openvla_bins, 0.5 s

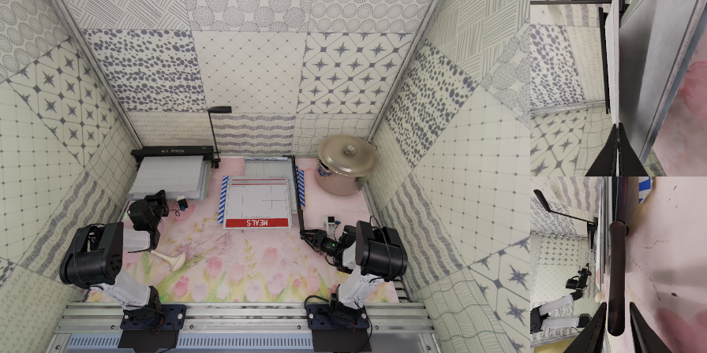R 157 235 905, -80 -26 55, 30 61 73, 32. L -425 68 931, -9 -62 78, -1 78 62, 3. Camera 888, 1 -64 -77

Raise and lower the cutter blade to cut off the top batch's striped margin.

128 128 128 128 128 128 86 128 143 140 122 127 127 1
